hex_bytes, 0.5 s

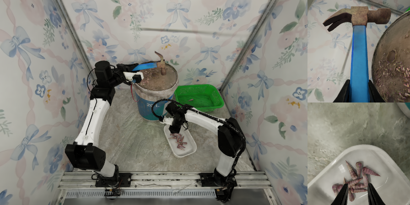R 136 796 403, -12 99 5, 38 0 92, 30. L -87 404 558, 70 2 71, 18 96 -21, 25. Camera 884, 0 78 63, 100 -1 0

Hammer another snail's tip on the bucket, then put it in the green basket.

8067FC802800800800AD8800800800800800800FFF
